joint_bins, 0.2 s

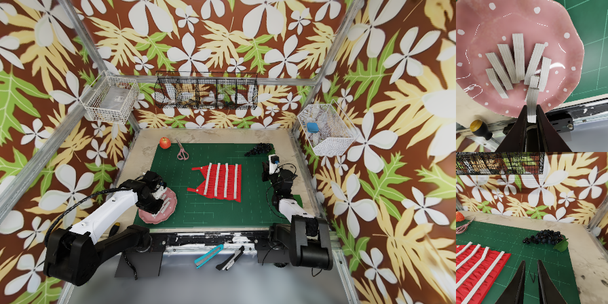R joints -7 66 15 39 -21 -5, 344 -283 156, 95 24 -21, 24 -97 0, 20. L joints -14 63 36 -64 -1 5, 139 272 62, -2 2 -100, -34 -94 -2, 12. Camera -119 -60 880, 60 -3 -80, -2 -100 2

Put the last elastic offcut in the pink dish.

128 128 128 128 128 128 52 138 128 123 133 128 141 0
